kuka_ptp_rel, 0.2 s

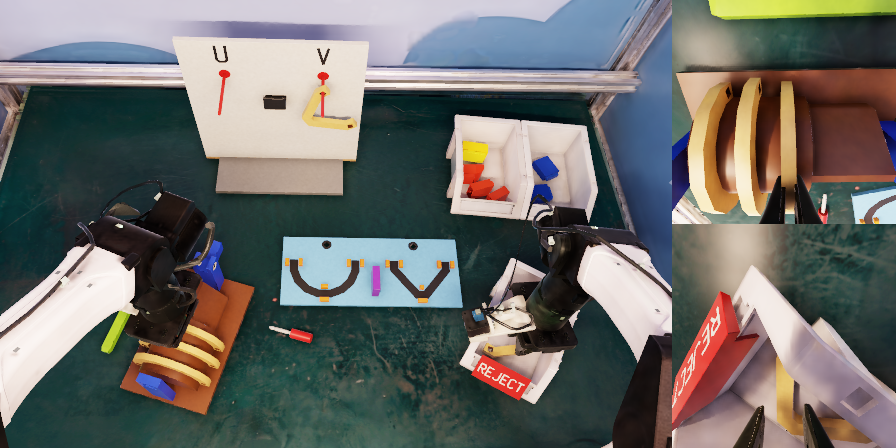R joints -6 96 60 -62 -4 -103, 240 -316 45, -16 10 -98, 98 11 -15, 25. L joints -22 93 66 -62 1 -95, 257 195 81, 0 0 -100, 95 -30 0, 8. Camera -2 -3 859, 48 -4 -88, -2 -100 3

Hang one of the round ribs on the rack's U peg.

R: PTP_REL {A1 0.08, A2 -1.80, A3 4.07, A4 -5.96, A5 -0.08, A6 0.40}
R: GRIP(26.4)
L: PTP_REL {A1 0.06, A2 -0.85, A3 4.83, A4 -5.92, A5 -0.05, A6 -0.20}
L: GRIP(0.0)
